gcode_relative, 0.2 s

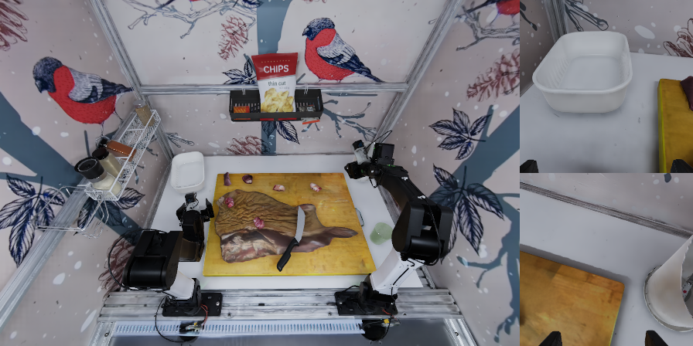R 495 -346 181, 73 13 -67, 27 -96 11, 53. L 357 340 106, 94 25 -24, 25 -97 -3, 85. Camera -126 62 876, 65 0 -76, -1 -100 -1

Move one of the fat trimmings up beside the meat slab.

T1 G91 G1 X-7.4 Y33.2 Z-9.2 A-2.9 B10.1 C7.4 S60.8
